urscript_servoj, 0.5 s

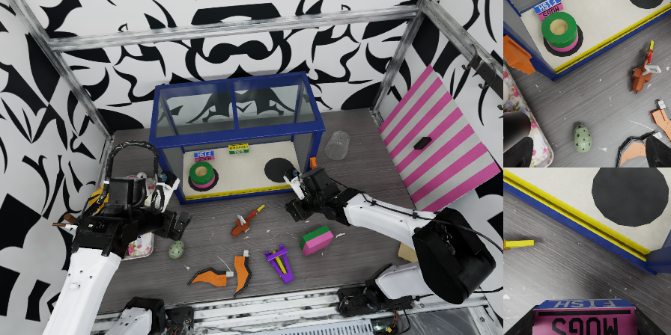R joints 29 82 40 -14 -2 -3, 299 -134 78, 48 30 -83, 54 -84 0, 75. L joints -12 55 57 -57 10 16, 237 225 219, 50 -29 -82, -50 -86 -1, 94. Camera -93 30 889, 56 -4 -83, -10 -99 -3
servoj([0.5012, 1.4272, 0.7024, -0.2484, -0.0328, -0.0598]) # right
rq_move(53) # right
servoj([-0.2093, 0.9597, 0.9972, -1.0018, 0.1796, 0.2791]) # left
rq_move(2) # left

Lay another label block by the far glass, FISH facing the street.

servoj([0.6353, 1.6671, 0.9735, -0.2042, 0.2447, 0.0824]) # right
rq_move(163) # right
rq_move(0) # left
